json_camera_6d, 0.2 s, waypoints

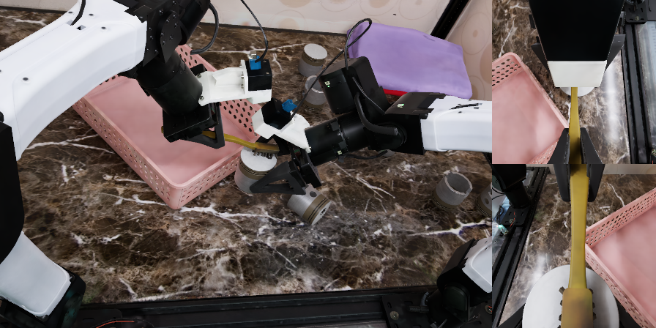R 15 10 745, -90 36 24, -15 -77 61, 55. L -42 -38 677, 41 51 76, 14 79 -60, 10. Camera 703, 19 -63 -76
{"right": {"position": [0.015, 0.010, 0.745], "rotation": [-0.413, -0.517, -0.750, -0.147, -0.775, 0.615], "gripper": 0.055}, "left": {"position": [-0.042, -0.038, 0.677], "rotation": [0.902, -0.351, -0.251, 0.138, 0.786, -0.603], "gripper": 0.010}}

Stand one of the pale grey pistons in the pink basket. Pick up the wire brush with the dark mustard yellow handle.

{"right": {"position": [0.013, 0.012, 0.743], "rotation": [-0.412, -0.513, -0.753, -0.154, -0.775, 0.613], "gripper": 0.014}, "left": {"position": [-0.049, -0.028, 0.682], "rotation": [0.901, -0.378, -0.212, 0.168, 0.755, -0.633], "gripper": 0.000}}
